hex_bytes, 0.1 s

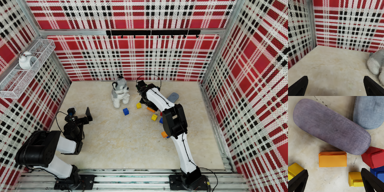R 50 818 580, 21 93 28, 83 -2 -56, 87. L -405 746 490, -18 3 98, 98 -6 18, 95. Camera 887, 0 78 63, 100 1 0

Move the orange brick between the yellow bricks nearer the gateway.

800800800800800800101800800800800800800000
